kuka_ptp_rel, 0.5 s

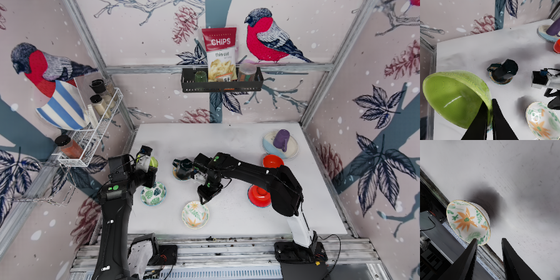R joints 55 123 103 -65 -20 11, 200 82 87, -26 27 -93, 66 -65 -38, 37. L joints 14 53 52 -44 26 22, 274 295 229, 71 -27 -65, -35 -94 1, 5. Camera -120 65 881, 65 -1 -76, -2 -100 -1

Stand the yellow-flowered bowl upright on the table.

R: PTP_REL {A1 0.38, A2 0.45, A3 -0.59, A4 1.30, A5 0.04, A6 0.37}
R: GRIP(36.0)
L: PTP_REL {A1 0.01, A2 -0.01, A3 -0.07, A4 0.36, A5 0.20, A6 -0.01}
L: GRIP(0.0)
